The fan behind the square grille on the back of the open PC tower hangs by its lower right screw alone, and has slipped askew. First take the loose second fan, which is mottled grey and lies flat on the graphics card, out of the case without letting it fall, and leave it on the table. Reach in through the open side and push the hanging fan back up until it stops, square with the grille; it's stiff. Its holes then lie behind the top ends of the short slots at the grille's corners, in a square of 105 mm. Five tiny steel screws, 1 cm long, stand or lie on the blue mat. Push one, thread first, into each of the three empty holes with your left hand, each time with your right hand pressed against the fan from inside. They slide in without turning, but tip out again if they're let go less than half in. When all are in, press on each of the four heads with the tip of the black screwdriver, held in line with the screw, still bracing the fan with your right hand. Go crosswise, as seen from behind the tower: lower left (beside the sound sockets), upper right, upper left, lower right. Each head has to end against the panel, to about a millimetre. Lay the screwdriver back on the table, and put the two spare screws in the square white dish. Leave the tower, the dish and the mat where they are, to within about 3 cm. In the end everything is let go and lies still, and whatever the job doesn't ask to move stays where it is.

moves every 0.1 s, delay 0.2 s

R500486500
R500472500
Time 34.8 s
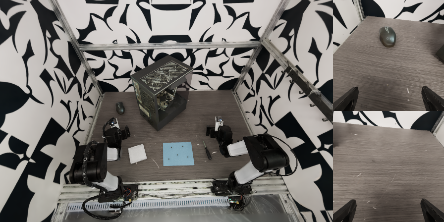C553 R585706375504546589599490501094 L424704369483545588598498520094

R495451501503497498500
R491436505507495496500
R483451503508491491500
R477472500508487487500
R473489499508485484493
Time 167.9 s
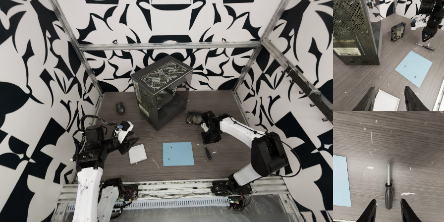C553 R566706342500600499598500520036 L464658331566547558567499425045

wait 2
R499507499
R500514498
R501522497
R502527494
R501525495
R500521498
R499518500
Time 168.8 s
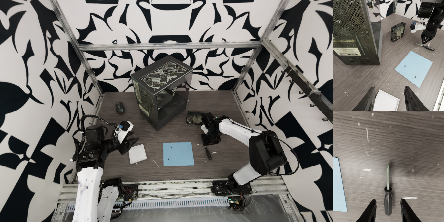C553 R567711341501600497598500520036 L464658331566547558567499425045

R500516499
R500513498
R501512497
R501512497
R501514495
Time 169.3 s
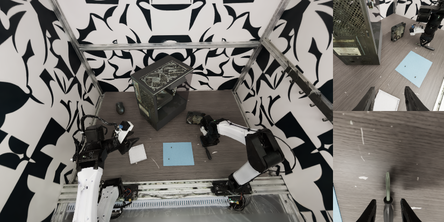C553 R567716342500600499598500520036 L464658331566547558567499425045

R501514495
R501511496
R501508496
R501506496
R502505495
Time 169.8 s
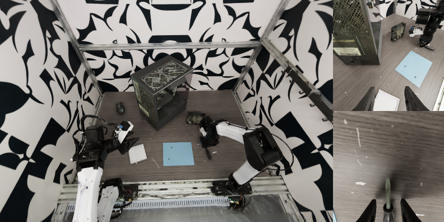C553 R566718342500600499598500520036 L464658331566547558567499425045

R502505494
R502505494
R502504495
R501502498
hold
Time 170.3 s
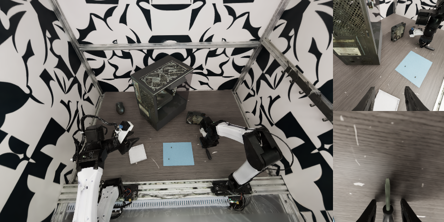C553 R567719341500600498598500520036 L464658331566547558567499425045

hold
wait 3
R499500501
R499500503
R498499507500500500483
R497499510500500500483
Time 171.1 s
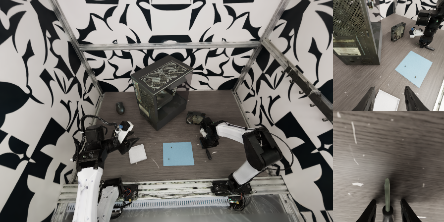C553 R567720341500600498598500520036 L464658331566547558567499425045

R496497511501500500471
R496496510502500500480
R497496507502500500487
R497496507502500500487
R497496507502500501487
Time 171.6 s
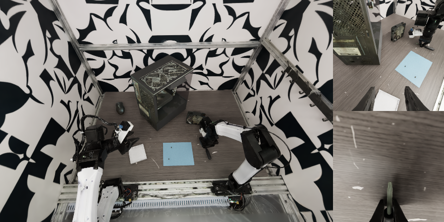C553 R566720341501600497598500520013 L464658331566547558567499425045

R497485507
R497474506
R496457504
R495444501501501502490
R484444498503504509490
R474451495504508515490
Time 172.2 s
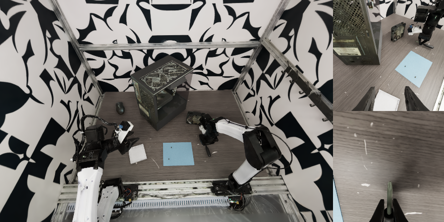C553 R565714345500600499598500520013 L464658331566547558567499425045

R466466491503511519490
R458474492503511522490
R453476497505512525490
R451476501507513527490
R451477502508513527490
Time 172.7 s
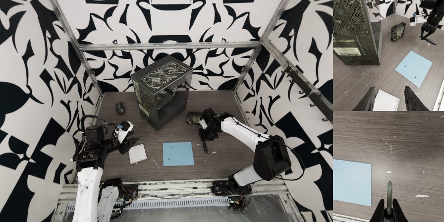C553 R557699345485599506598514511013 L464658331566547558567499425045

R450477503508513528490
R449476505508513528490
R449474506509514529490
R449472508510514530490
R449470509510513530490
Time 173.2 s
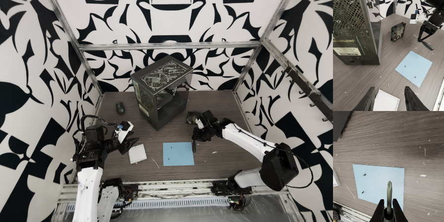C553 R541694345462591518592539498013 L464658331566547558567499425045

R448467511511513531490
R447464512512513531490
R448462512513514531490
R450459514514515531490
R451456516514516532490
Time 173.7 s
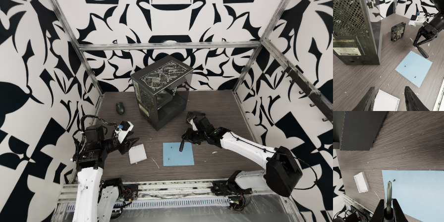C553 R525691344443576531577563489013 L464658331566547558567499425045

R452455517515516533490
R453456518514516533490
R454459517514516532490
R455456516514516533490
R456453514514516533490
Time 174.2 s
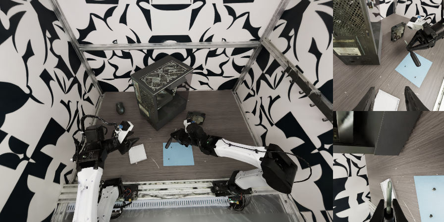C553 R508685346431554548555582487013 L464658331566547558567499425045

R471456513512513528490
R475455512512513527490
R476452512512512527490
R474454510511511526490
R479457507509508522490
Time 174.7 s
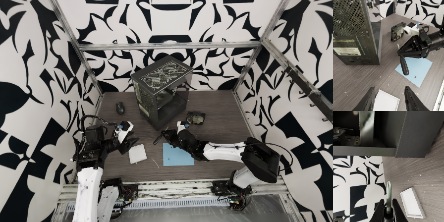C553 R496681348429534562534593488013 L464658331566547558567499425045

R483453507510507521490
R485454507509507520490
R484459505509506519490
R485464503508505518490
R488466503507505517490
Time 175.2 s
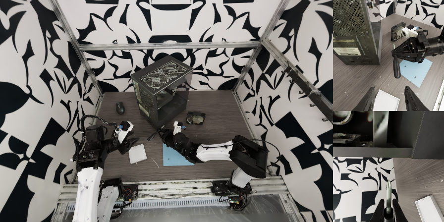C553 R489677350431521569521597492013 L464658331566547558567499425045

R489465503507504516490
R488464502507504516490
R488465501507503516490
R491468500506503514490
R495471500505502512490
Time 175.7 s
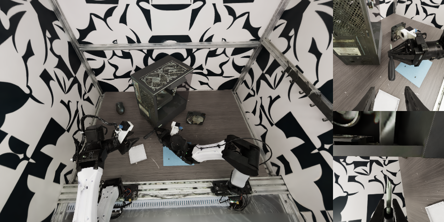C553 R485675351433513573513599494013 L464658331566547558567499425045

R497471500504501511490
R496472500504501511490
R496472500504501510490
R496475499504500509490
R498482499503500507490
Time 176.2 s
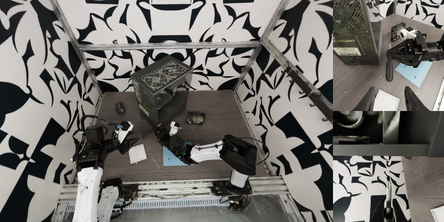C553 R484673352434509574509600496013 L464658331566547558567499425045

R500489499502500504490
R500493499
R500497499
R500498499
hold
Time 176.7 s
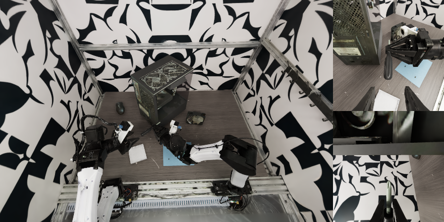C553 R483668352433502575502600499013 L464658331566547558567499425045

hold
L505504504
L509507509
L515512516
L517514522501499501500
L516514526502497502500
L512510527503496502500
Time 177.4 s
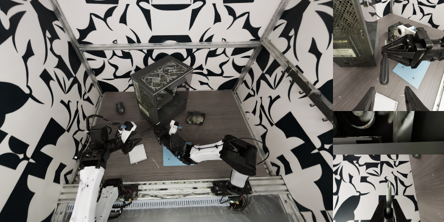C553 R483668351433502575502600499013 L468661332569548555564497423045

L509505526505495502500
L504500520505495501500
L503500516504495501500
L503499514504496501500
L504499513504497501500
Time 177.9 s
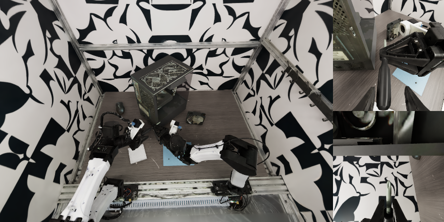C553 R484668352434502575502600499013 L474667338569549553563496422045

L504502512503497501500
L503501511503497502500
L503500511504497502495
L503500511504497501495
L502500510503497501500
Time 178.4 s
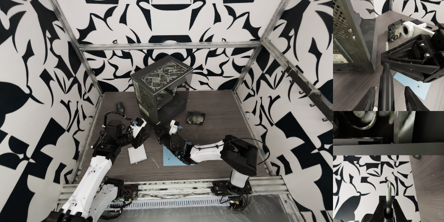C553 R483667351434502575502600499013 L476668341569549554563497423044

L500499508503497501500
L499497507503497501500
L499496506503497501500
L499497505503498501500
L499497504503498501500
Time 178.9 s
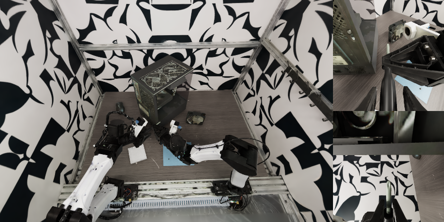C553 R483668351434502575502600499013 L477669342568548555564497423040

L499498504502498501500
L499499502
hold
hold
hold
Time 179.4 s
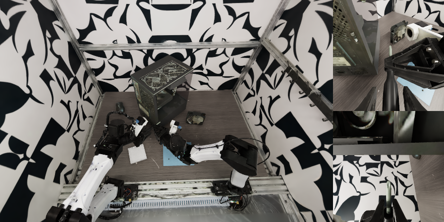C553 R483668351434502575502600499013 L477669344567548557565499424040

hold
hold
L500499499500500500460
L500499500500500500460
L499499500501500500482
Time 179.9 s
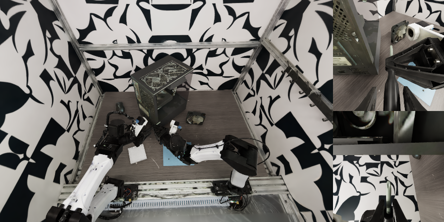C553 R483668351434502575502600499013 L477669344567548557565499424029

L498500501501499501482
L498500501501499501482
R500501500500500500521 L499500501
R500501500500500500521 L499499501
R500501500500500500518 L499500501
hold
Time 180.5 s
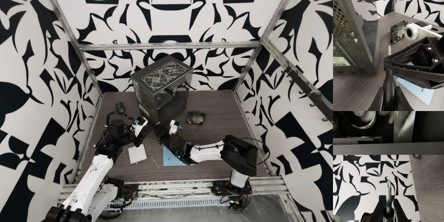C553 R483668351434502575502600499024 L477669343567548557565499424019

L502499499
L502498499
R506501494 L502498499
R512501487 L502498499
R519500486506498497500 L502498499
R524497488511496495500 L502499499
R521495499518494493495 L488496499
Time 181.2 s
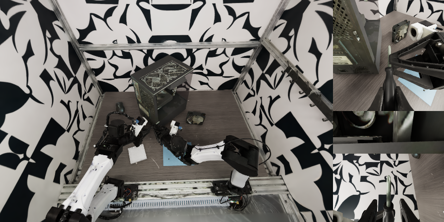C553 R485668350433503574503600499033 L477669344566548558566500425019

R516493506522492491495 L474494500
R512492511522492491494 L462493505
R509494509521491491500 L461491508501503500490
R506499505519491491500 L465489510502505500490
R505503504518491491500 L470491514503506501490
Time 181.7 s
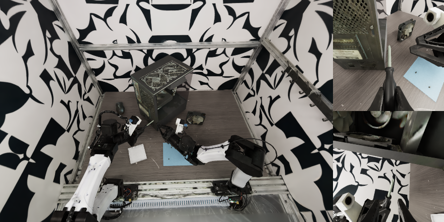C553 R491665351428495569511598519027 L467668346563548561569500428019

R505506504517491490500 L473492518504506501490
R505510505516491489500 L475492523505506501490
R503512502511493491500 L483493516504505500490
R503512502511493492494 L482493518505505500490
R503513503512493491494 L480492520506504500490
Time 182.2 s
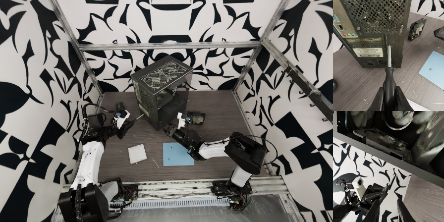C553 R494662354422487561517590541026 L453667355562547563569505428019

R506513507513493490500 L472491528506503501490
R505512505510495492500 L479492520505502500490
R505510505513493491500 L490491524505503500490
R505508507517491490500 L499491529505503500490
R508508512521491488494 L505492530503502499490
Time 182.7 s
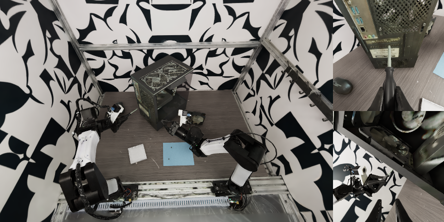C553 R496662356417486553521581555020 L444666364562545565568511427019

R508505513523490487494 L511494526
R505502510524488487494 L511495517
R505503509524487487500 L507496515
R505508510523487486495 L500497511499497499490
R505514510522488484500 L497498509498497500490
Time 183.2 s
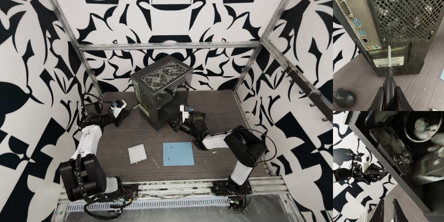C553 R500660362410484541524560576013 L448664372564542564565515425019

R505516510521488484500 L496499507498497500490
R505516510521488484500 L497499506498498500490
R506517512520488484500 L497500505
R507519513519489484500 L497500505
R500520516518489484492 L498500503
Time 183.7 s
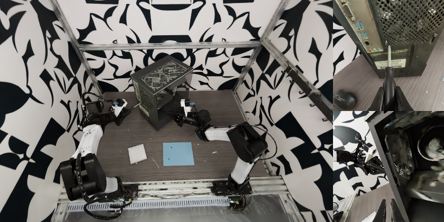C553 R503657367404486525520528594008 L448664373564541565566515426019

R492520519517489483492 L499501501
R482522518510492487500 L500502499
R479524514502495490500 L500502499
R480529511495498492500
R481528509492499493500
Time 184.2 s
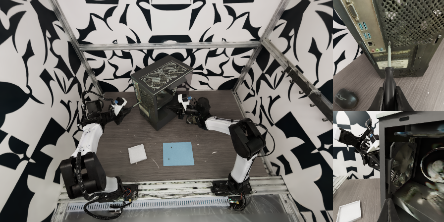C553 R502653373401494511511495599000 L448664375563542565566515427019

R483523508493499495500
R488519507493500496500
R490519508493501497500
R490519508493501497500
R488519509493501497500
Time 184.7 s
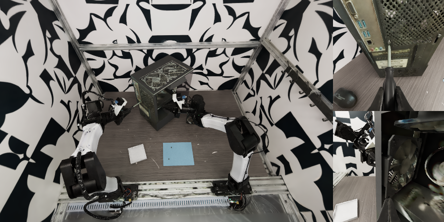C553 R496655375400497508508494599000 L448664374563543565567514427019

R488519509493502497500
R489519509492502496500
R492519508492502496500
R495519508493502497500
R497520507493502497500
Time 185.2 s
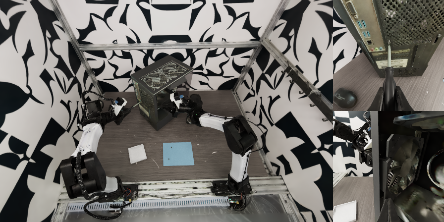C553 R493655376400498507508494600000 L448664374563543565567514427019

R497520507493502497500
R497519507493502497500
R497519507493502497500
R498517505494502497500
R498510503495501498500
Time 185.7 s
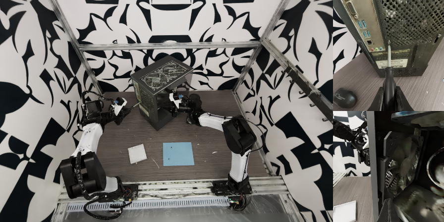C553 R492657377400499508508495600000 L448664374563543565567514427019

R499503501
hold
hold
hold
R497499499
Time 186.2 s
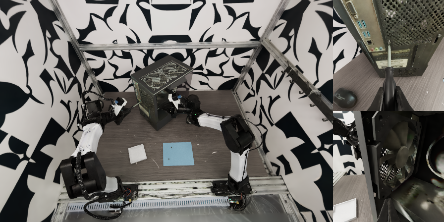C553 R492660378400501510510500600000 L448664374563543565567514427019

R494500498 L501499501
R491500497 L501499502
R491501497 L501499502
R491501498 L502500502
R494500500 L502501501
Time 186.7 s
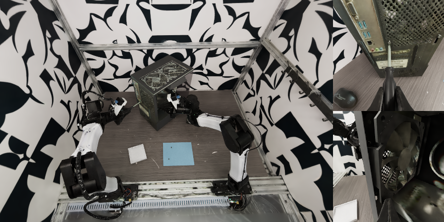C553 R490660377400501509509500600000 L448664375563542565567514427019

R497500500 L502501502
L503500502
L503500503500501500490
R499500498 L502500503
R499501498 L501500503
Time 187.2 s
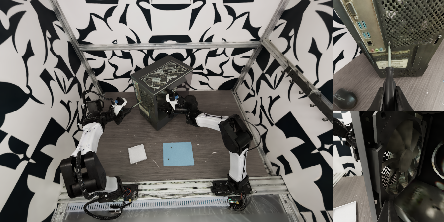C553 R488660377401501510510500599000 L448664375563543565566514426019

R499500498 L502500502
L503500502
L503499503500501500490
L502499503
L501500503
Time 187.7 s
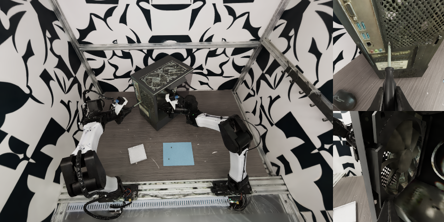C553 R488660377401501510510500599000 L449664375564543564566513426019

hold
L502501501
L502501501
hold
hold
hold
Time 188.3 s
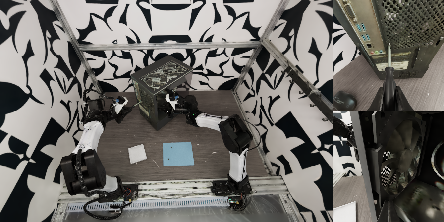C553 R488660377401501510510500599000 L449664376564543564565513425019

hold
hold
L500499501
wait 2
L500500501
L501500501
L502500501501501500490
L503499501
L502499500
L502499500
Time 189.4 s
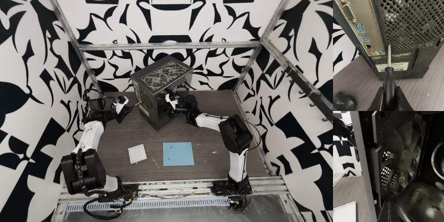C553 R488660377401501510510500599000 L450664377564543564565514425019

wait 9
L502499500
L502499500
L502499500
L502499500
L502499500
L502499500
L502499500
hold
L502499500
hold
L498499497
L495499494
L489500490
L484500485
L487500485
L490501486
L496501487
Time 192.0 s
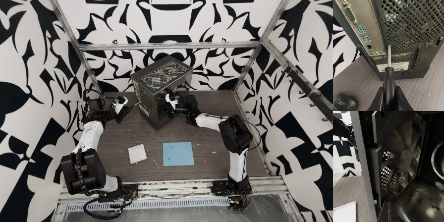C553 R488660377401501510510500599000 L448663377564542564565515425019

L497501488
L502492481
L507483473
L515470463
L520464457496498498490
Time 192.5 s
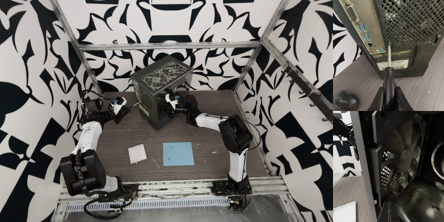C553 R488660377401501510510500599000 L448662375565541564564516425019

L524464454494497498490
L524465454492496498490
L522466461491494498490
L521468467491493498490
L514483482491493499490
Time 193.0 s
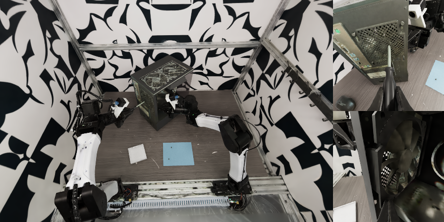C553 R488660377401501510510500599000 L458644359566538564562519424019

L506498495491493499490
L499508506491492500490
L498510509492493501490
L497508509494494501490
L497505509496494501490
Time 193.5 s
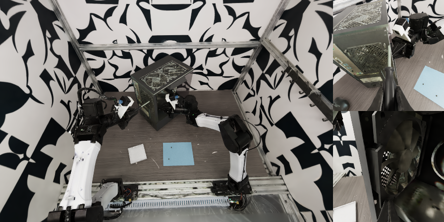C553 R488660377401501510510500599000 L465636352566539563563515424019

L498503509498495501490
L497502509498495501490
L495501509499495501490
L493501508499495501490
L494499507500496501490
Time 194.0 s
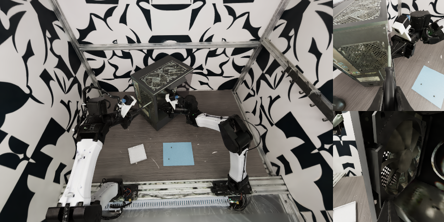C553 R488660377401501510510500599000 L467637353566542563564512424019

L494499506500496501490
L494499506501496501490
L495499506501497501490
L496499504
L497500503
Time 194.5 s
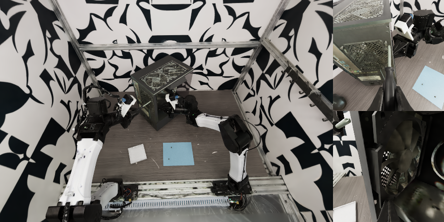C553 R488660377401501510510500599000 L466638354564542564566512426019

L498500501
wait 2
L500500500
L500500501
L500500502
L501500502
L501500503499500500490
L501500502
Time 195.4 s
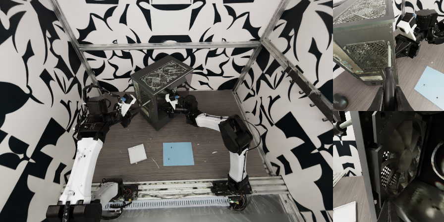C553 R488660377401501510510500599000 L466638355563542565567513426019

L501500502
L502501501
L502501502499501500490
L502501502
L502501502
